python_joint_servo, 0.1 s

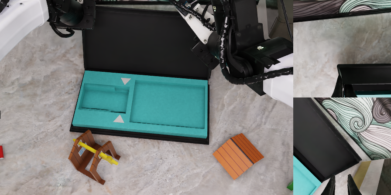R joints 24 94 70 -13 11 -31, 445 -134 205, 79 15 -59, 52 -69 51, 19. L joints -16 126 111 -42 -6 -9, 540 165 144, 56 -5 -83, -9 -100 0, 3. Camera -24 -11 731, 50 1 -87, 1 -100 -1
right.servo_j([0.420, 1.645, 1.216, -0.230, 0.191, -0.538])
right.gripper.move(0.019)
left.servo_j([-0.280, 2.196, 1.938, -0.740, -0.110, -0.160])
left.gripper.move(0.003)

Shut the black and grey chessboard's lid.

right.servo_j([0.468, 1.715, 1.485, -0.719, 0.189, -0.742])
right.gripper.move(0.020)
left.servo_j([-0.311, 1.967, 1.510, -0.328, -0.157, -0.142])
left.gripper.move(0.000)
